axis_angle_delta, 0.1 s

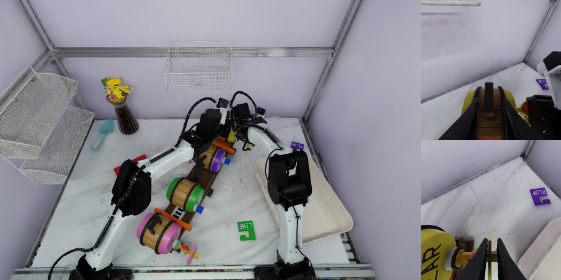R 518 -250 124, 52 -34 -78, -53 -85 1, 13. L 545 -127 208, 83 -44 -33, -47 -88 0, 40. Camera -126 -55 884, 64 -1 -77, -2 -100 0

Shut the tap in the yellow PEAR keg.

right position: 0.0 0.2 -0.1; rotation: 0.61 0.09 0.79 0.7; gripper: 1.3
left gripper: 4.0
